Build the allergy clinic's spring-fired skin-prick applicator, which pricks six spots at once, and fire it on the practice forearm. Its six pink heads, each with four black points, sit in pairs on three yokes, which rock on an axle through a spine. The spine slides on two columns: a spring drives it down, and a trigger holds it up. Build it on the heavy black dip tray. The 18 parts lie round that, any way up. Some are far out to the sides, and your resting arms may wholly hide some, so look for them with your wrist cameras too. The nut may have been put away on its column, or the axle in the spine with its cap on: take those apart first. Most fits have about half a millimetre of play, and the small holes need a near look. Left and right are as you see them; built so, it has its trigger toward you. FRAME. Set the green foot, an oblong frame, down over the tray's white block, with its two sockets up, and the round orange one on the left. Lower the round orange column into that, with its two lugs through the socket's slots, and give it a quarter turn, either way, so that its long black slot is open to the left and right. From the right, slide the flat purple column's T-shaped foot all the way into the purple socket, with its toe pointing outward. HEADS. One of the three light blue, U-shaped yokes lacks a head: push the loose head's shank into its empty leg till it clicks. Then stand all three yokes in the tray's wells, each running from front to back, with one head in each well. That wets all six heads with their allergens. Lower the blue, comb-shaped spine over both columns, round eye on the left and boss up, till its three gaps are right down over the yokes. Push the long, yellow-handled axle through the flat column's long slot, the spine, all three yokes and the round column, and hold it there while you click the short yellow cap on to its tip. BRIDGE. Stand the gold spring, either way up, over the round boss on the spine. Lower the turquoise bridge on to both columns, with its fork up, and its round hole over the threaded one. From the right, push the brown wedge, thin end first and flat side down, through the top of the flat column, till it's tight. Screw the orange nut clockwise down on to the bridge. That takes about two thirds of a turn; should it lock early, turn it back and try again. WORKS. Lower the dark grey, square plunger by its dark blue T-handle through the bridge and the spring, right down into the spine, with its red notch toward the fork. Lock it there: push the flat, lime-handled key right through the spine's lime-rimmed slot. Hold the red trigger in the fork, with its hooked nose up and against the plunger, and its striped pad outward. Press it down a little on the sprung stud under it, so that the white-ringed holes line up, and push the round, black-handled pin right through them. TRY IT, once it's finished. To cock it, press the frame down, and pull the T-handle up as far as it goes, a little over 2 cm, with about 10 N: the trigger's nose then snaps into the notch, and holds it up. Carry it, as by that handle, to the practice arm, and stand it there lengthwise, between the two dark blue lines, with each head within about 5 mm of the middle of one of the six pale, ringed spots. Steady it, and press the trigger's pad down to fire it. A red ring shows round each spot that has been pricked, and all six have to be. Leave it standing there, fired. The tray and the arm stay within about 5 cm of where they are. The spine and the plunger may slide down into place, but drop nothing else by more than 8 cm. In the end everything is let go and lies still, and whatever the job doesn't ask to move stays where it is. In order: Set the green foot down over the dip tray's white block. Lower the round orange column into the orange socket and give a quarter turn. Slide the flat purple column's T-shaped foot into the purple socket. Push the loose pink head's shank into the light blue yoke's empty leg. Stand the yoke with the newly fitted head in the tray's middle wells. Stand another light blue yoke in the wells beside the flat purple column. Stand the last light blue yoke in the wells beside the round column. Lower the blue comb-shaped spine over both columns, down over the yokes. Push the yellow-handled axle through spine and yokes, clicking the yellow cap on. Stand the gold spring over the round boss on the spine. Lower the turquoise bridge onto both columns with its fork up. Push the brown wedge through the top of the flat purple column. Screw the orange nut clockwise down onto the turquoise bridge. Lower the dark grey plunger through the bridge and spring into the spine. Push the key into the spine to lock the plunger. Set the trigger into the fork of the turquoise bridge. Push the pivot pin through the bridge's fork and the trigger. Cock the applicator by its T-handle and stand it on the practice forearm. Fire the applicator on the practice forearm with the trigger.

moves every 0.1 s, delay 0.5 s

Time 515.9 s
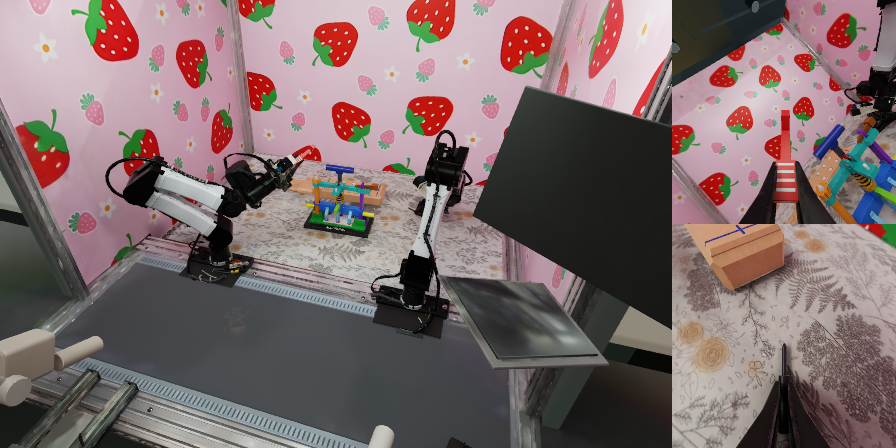C535 R576717576456571555577499563010 L473645540573468561562567461017

R487442486504496496491 L509514505476493499490
R483443482504495495491 L508516505477493500490
R481454480503495495491 L506515505481492500490
R479461476502494495491 L504511505482492499490
R477465473501494495491 L505510504483492498490
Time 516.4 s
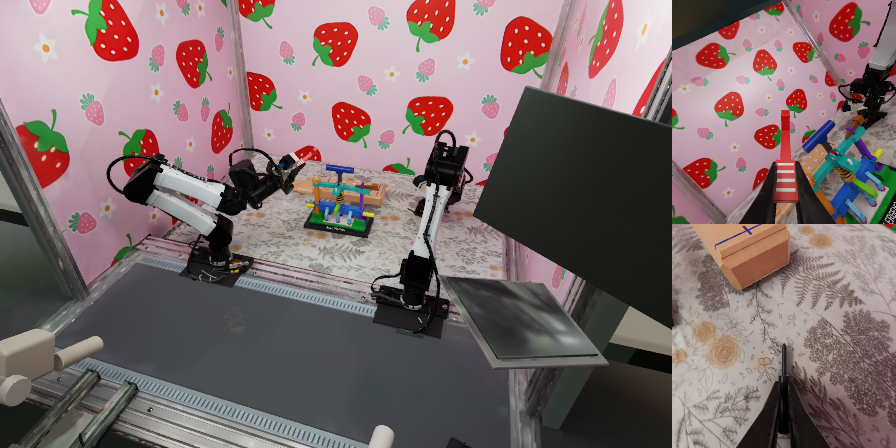C535 R574713573454572552577503563010 L475648540572481567564556448017

R476464471501494495491 L506509503483491498490
R482473478501495496491 L503507503488493499490
R482472478502495495491 L503508503488492499490
R481473476502495495491 L503509503488491499490
R476467473503494494491 L505506502487490497490
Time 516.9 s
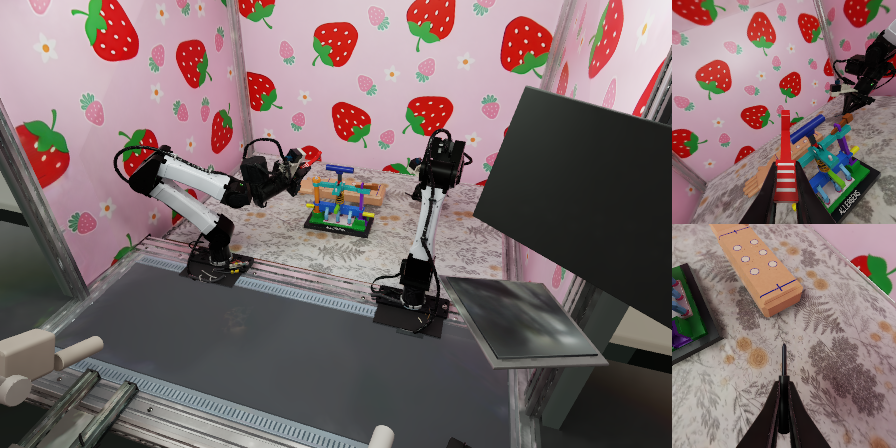C535 R569695569455571554574496567010 L479652540567495574568543441017

R481471478503495495491 L503504502490492498490
R480472478504495494491 L503506502491490498490
R479474477503495494491 L503507502491489497490
R475470474505494493491 L507507502490488497490
R481475479504495494491 L502505503492490497490
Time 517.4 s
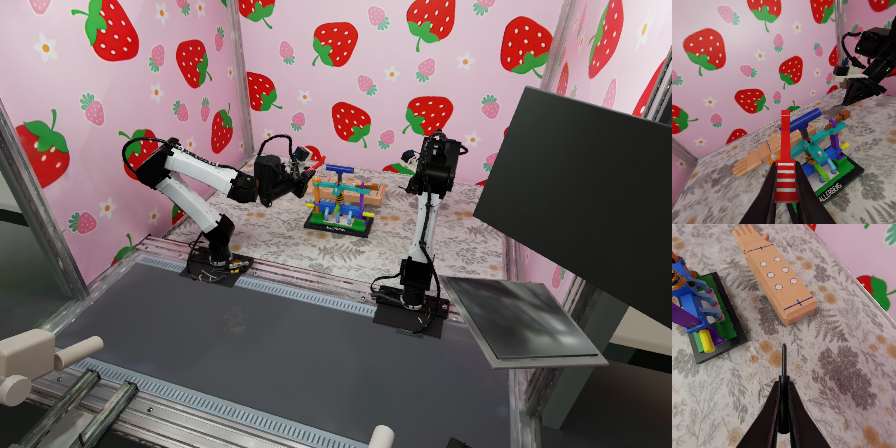C535 R560683562455572553569491572010 L483655540561508579574530440017

R481476479506495494491 L502504503493489496490
R478478480506494493491 L503506502494488496490
R472475478509493492491 L507506501494486496490
R467474478512492491491 L508506501495485495490
R465478480515491491491 L508505502497484494490
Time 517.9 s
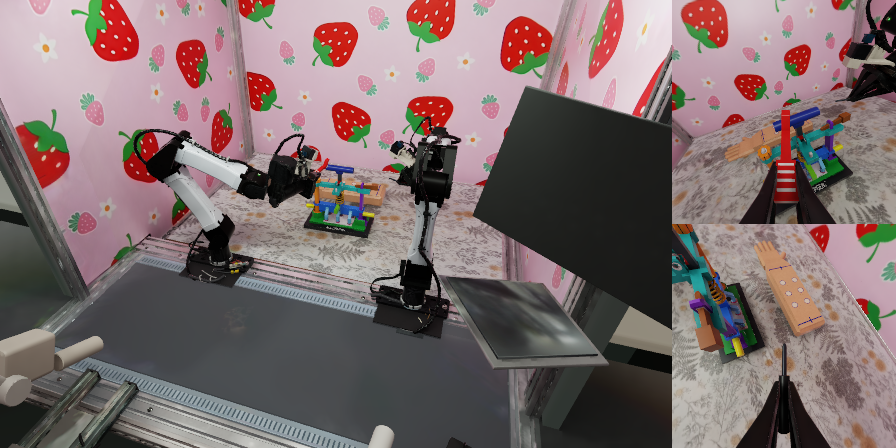C535 R552673557455571554564484575010 L486658539554514583580520444017

R470483486514492492491 L505505502498486494490
R470492491515492494491 L506505502500486494490
R468499494517492494491 L507504502502486493490
R475501496515494495491 L506501502503488494490
R480504499513495497491 L506503501503491496490
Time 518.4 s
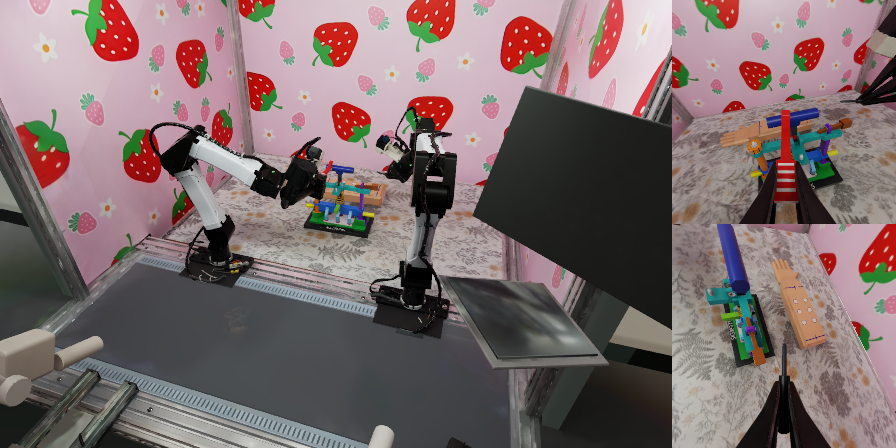C535 R538663549454569556552470580010 L492660539543518588589508455017

R487504504512497498491 L505501502503493497490
R487509503510497498491 L507501501503494498490
R490503502509498499491 L505500501503495499490
R494500506508499499491 L503501503503496499490
R498500508507500499491 L501502505503497500490
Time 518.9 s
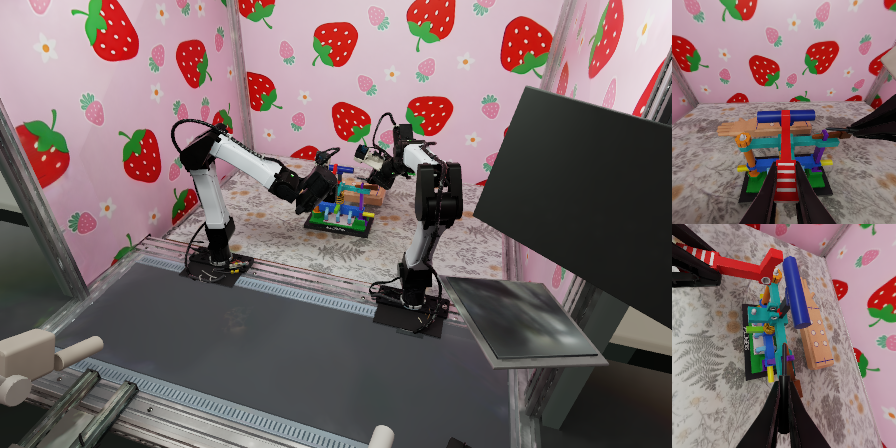C535 R525666544449565557538458582010 L497663538534516593594498466017

R498503507505500499491 L500504507503497501490
R497507506504500499491 L499508506503497504490
R498505504503500499491 L498508506502497505490
R499503504503500499491 L496509507502497506490
R500502505503501499491 L494510507502497507490
